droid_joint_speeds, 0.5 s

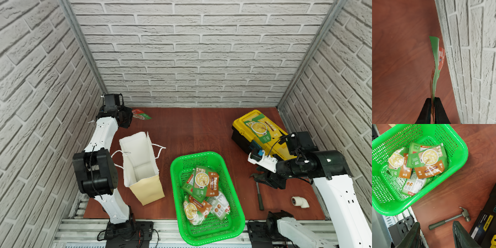R joints 7 56 73 -90 -27 -55, 150 -211 255, 21 49 -85, 91 -41 -1, 40. L joints 10 102 88 -32 9 -68, 491 358 195, 69 -5 -72, 69 -26 68, 3. Camera -121 59 883, 63 1 -78, 1 -100 0

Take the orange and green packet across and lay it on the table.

[0.00, 0.00, 0.00, 0.00, 0.00, 0.00, 0.55, 0.02, 0.19, -0.12, 0.32, -0.16, -0.22, 1.00]
